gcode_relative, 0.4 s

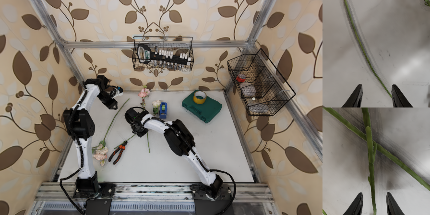R 348 109 28, 23 23 -95, -67 -67 -32, 32. L 483 275 130, 17 -17 -97, -69 -72 1, 40. Camera -139 -61 899, 62 2 -78, 1 -100 -2

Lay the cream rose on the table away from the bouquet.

T1 G91 G1 X0.0 Y0.0 Z0.0 A0.0 B0.0 C0.0 S0.0
T2 G91 G1 X0.4 Y-0.6 Z0.3 A-0.1 B-0.2 C-0.1 S40.2
